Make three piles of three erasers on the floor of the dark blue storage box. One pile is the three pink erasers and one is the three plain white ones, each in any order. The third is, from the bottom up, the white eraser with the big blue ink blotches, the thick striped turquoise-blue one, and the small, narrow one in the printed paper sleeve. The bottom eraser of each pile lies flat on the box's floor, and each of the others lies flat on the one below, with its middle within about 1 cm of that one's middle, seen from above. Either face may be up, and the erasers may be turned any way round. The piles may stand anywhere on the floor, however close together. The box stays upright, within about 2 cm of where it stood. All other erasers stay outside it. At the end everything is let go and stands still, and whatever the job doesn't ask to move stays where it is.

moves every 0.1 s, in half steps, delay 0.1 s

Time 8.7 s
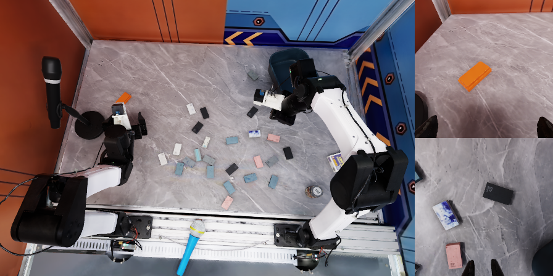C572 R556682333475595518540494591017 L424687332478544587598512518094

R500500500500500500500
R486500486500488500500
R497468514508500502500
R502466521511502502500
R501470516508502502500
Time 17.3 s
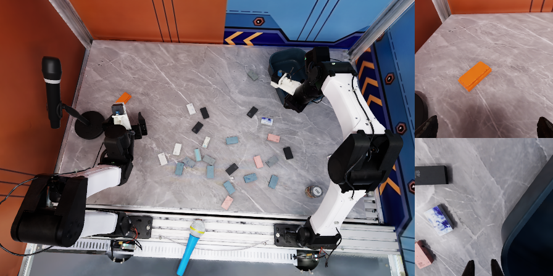C572 R569687343484597516564497577017 L424687332478544587598512518094

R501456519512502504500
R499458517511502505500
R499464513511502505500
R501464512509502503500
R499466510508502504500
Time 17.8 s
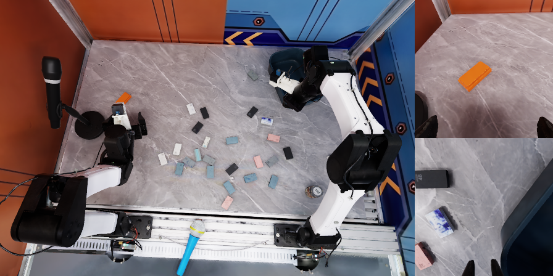C572 R569685344485597518564496577017 L424687332478544587598512518094

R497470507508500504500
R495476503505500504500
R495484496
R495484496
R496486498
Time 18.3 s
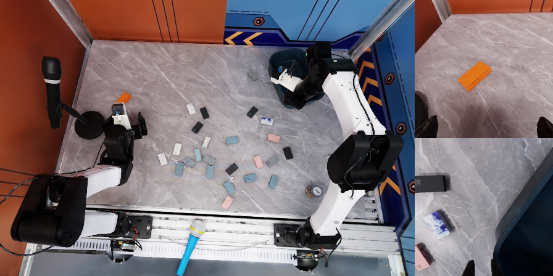C572 R569683346484596521565495576017 L424687332478544587598512518094

R498488497
R499494498
hold
R499504498
R499504498
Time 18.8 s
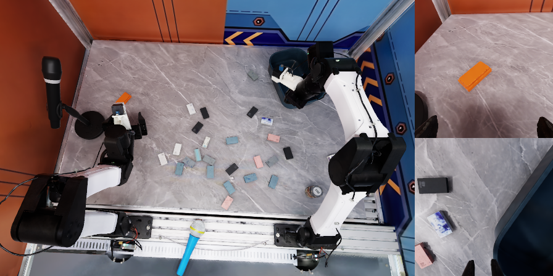C572 R568681346483596522564494576017 L424687332478544587598512518094

R500504500
R490506492498496501514
R480508484500492500511
R463516467498474501516
R448522451498456501509
R434528448501438502517
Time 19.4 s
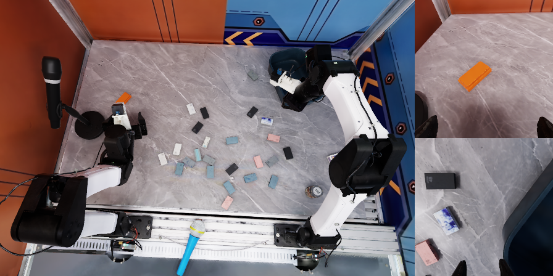C572 R566683342482596519561496579035 L424687332478544587598512518094

R430536446501426502511
R446540459501436502506
R460542472503448501500
R478536486504466502500
R488532493503478501500
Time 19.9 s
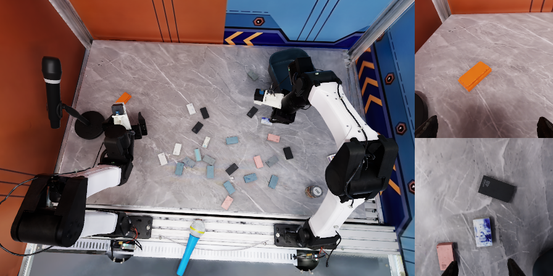C572 R556689333475596510531498595049 L424687332478544587598512518094

R492520498503486501500
R493514500503490501500
R492514496500492500500
R493514493498494501500
R493514493
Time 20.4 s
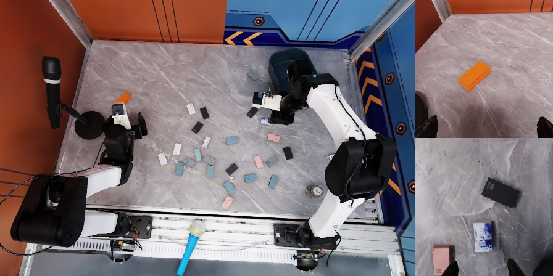C572 R556690333475596511525496597049 L424687332478544587598512518094

R493514493
R494512494
R495508496
R499506498
R502506499
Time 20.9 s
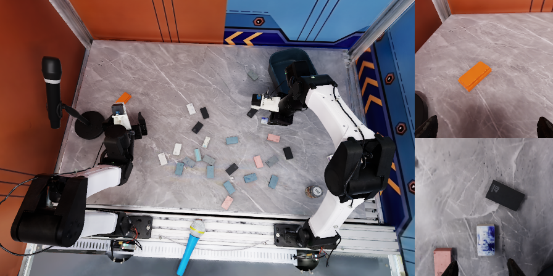C572 R555691332474596510523496597049 L424687332478544587598512518094

R502504499
R502504499
R502504499
R502504499
R502504499
R502504499
R502504499
R502504499
hold
R501514502
R501524504
R500548507
R501568509500504500500
R501570509
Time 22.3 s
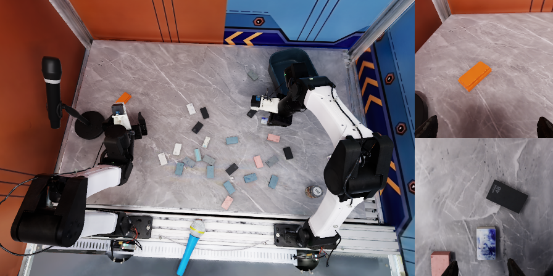C572 R555695332474596509523497597049 L424687332478544587598512518094

R501560512
R499538517
R499524517
R499514513
R501512509
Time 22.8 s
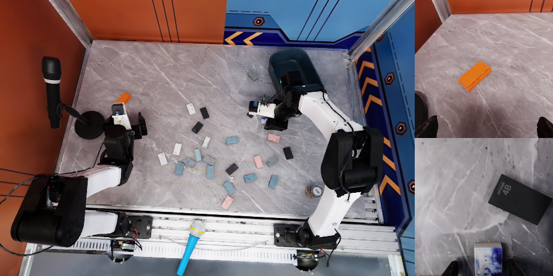C572 R555704333474596510523497597049 L424687332478544587598512518094

R501510504
R501510502
R503510501
R503510501
R502508499
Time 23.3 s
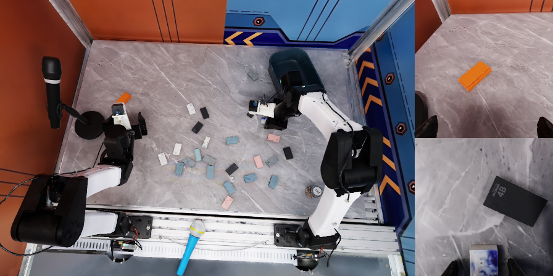C572 R555704333474596511523496597049 L424687332478544587598512518094

R500506500
R500506500
R502506499
R502506499
R500506500
R500506500
R502506499
R502506499
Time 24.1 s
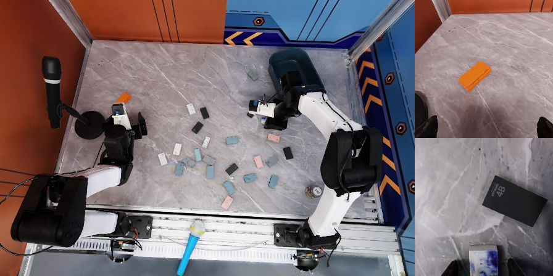C572 R555704333473596511525496597049 L424687332478544587598512518094

R502506499
R502506499
R502506499
R502506499499498498467
R502506499499498498467
R503506501498498497482
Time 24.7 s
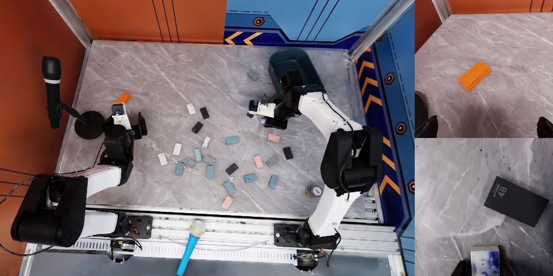C572 R554704333473596510525497597029 L424687332478544587598512518094

R504502499499498496494
R504502499499498496494
R504502499501498497494
R504502499501498497504
R504502499
R504502499
R504504499
R504504499
R504504499
R504502499
R503504498
R503502498
R504504499
R503504498
R504502499
R503504498
R503490498
R503476498
R504476499
R504476499
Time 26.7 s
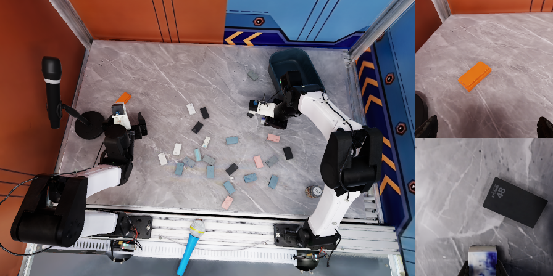C572 R554704333473596510525497597023 L424687332478544587598512518094

R504476499
R504478499
R504476499
R502478503
R501478504
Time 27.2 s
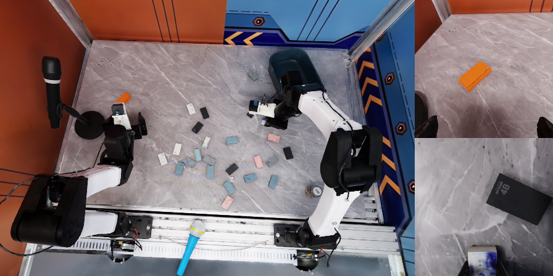C572 R555704332474596508525499597023 L424687332478544587598512518094

R498482508
R499484506
R497484507
R497486507
R497486507
R499486506
R499486506
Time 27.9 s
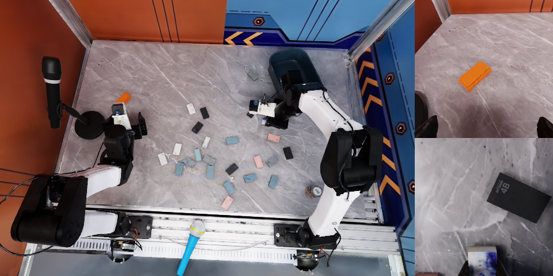C572 R555703333474596508524499597023 L424687332478544587598512518094

R499490506
R498494504
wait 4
R498490501
R498476501
R511442505500508500500
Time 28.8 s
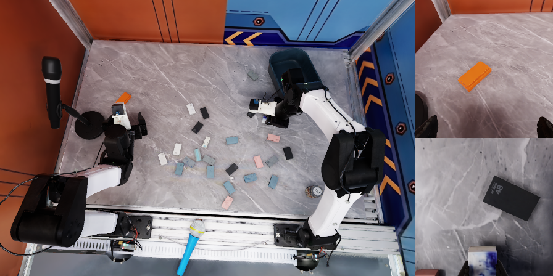C572 R555701334474596510524496597023 L424687332478544587598512518094

R522412507497518499500
R543398522496544501500
R563402530494570502500
R583430538489588502500
R593454542485598503500
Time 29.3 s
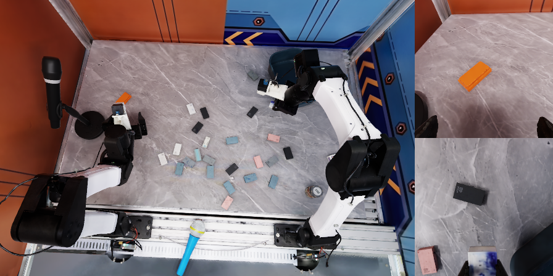C572 R560683342475595521542491590023 L424687332478544587598512518094

R593482553485602503500
R593516561482604505500
R585568559477598506500
R579600553477594506500
R555608536481572503500
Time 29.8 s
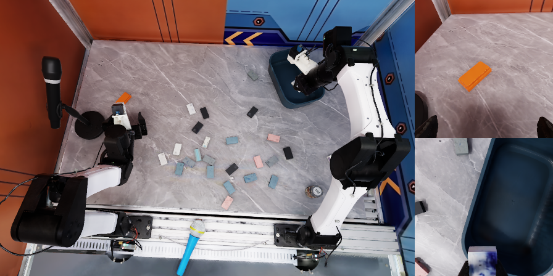C572 R577674356488594532586494551023 L424687332478544587598512518094

R538600528487552502500
R523576523493532500500
R516568516494520499500
R512564507493512500500
R510562501492508498500
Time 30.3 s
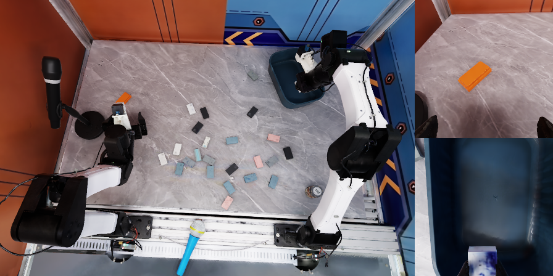C572 R582682361494595531596496529023 L424687332478544587598512518094

R509558499490506499500
R509554499490506499500
R509552499490504499500
R509552499490504499500
R508546497492504498500
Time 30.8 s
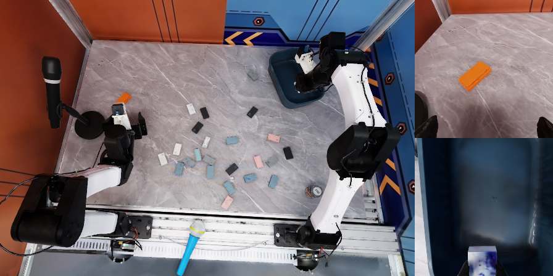C572 R582684361494595531596497527023 L424687332478544587598512518094

R508530497494504499500
R505512497
hold
hold
hold
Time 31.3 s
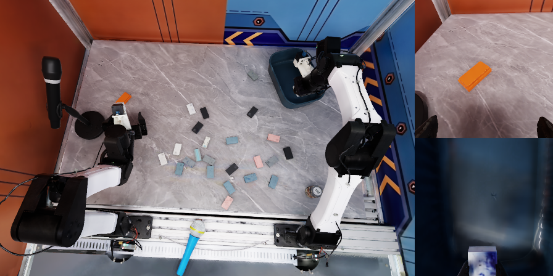C572 R583690361496596528597497525023 L424687332478544587598512518094

R499496498
R499496498
R499496498
R499496498
R500494500
R498494501
R498494501
R498502508
R497512514
R494536521500498500490
R494560528
R495570525500498500504
R496566519
R497548514502500499490
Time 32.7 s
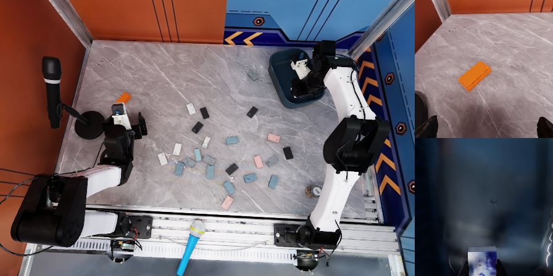C572 R584697363496596527597497525023 L424687332478544587598512518094

R498536511
R497530509500500500504
R496528505
R496526501497498499490
R496524501
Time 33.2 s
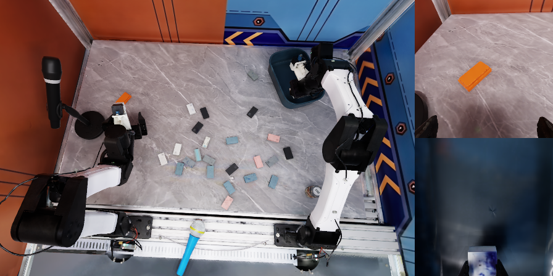C572 R584700365496596529597497525023 L424687332478544587598512518094

R496522501498498501504
R494522499
R496522498497500499490
R496516498
R494508499498500501504
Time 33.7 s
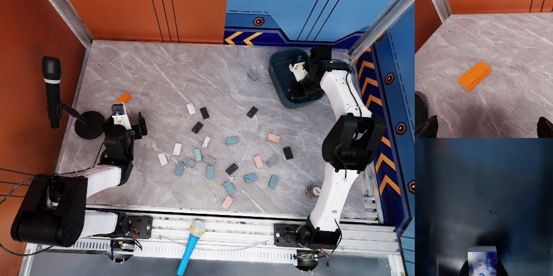C572 R584702365496596528597497525023 L424687332478544587598512518094

R496500501
R497496499500500500490
R498496501
R498496501500500500504
hold
